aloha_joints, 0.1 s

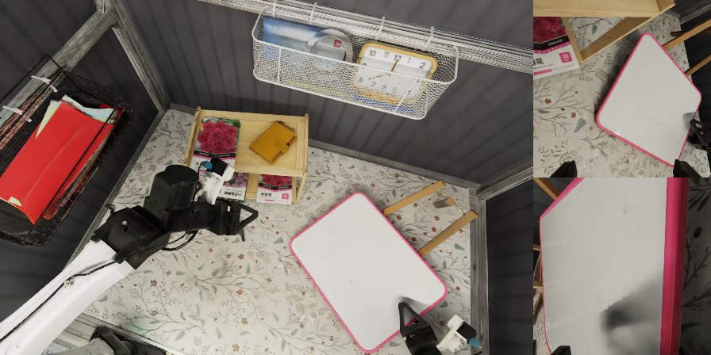R joints -34 85 17 26 -49 29, 308 -357 46, 82 35 -46, -20 -57 -80, 60. L joints -17 88 77 -32 27 -29, 386 103 235, 47 -65 -60, -17 -74 66, 61. Camera 232 -1 807, 40 13 -91, 30 -95 0
[-0.301, 1.542, 1.343, -0.566, 0.478, -0.508, 0.67, -0.600, 1.489, 0.304, 0.454, -0.847, 0.508, 0.66]

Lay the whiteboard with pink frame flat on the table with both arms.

[-0.301, 1.542, 1.343, -0.566, 0.478, -0.508, 0.66, -0.574, 1.447, 0.317, 0.456, -0.849, 0.608, 0.65]
